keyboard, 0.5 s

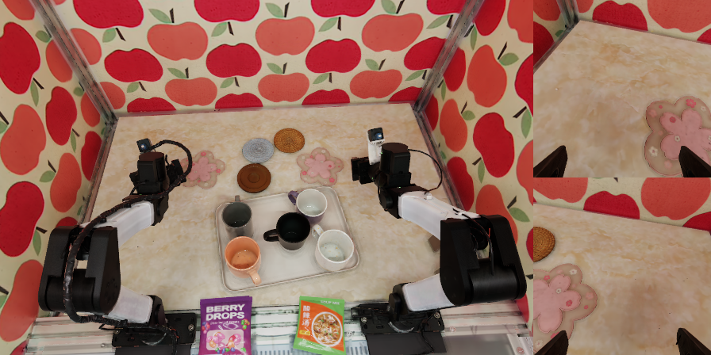R 280 760 558, -5 51 86, 98 -13 14, 83. L -322 773 534, -26 54 80, 94 -4 33, 87. Camera 890, -1 84 54, 100 2 0

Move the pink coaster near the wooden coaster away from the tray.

R> a18 f6 w2 k10 q2 l2 x1 L> d22 f3 w6 k9 q1 l4 x1
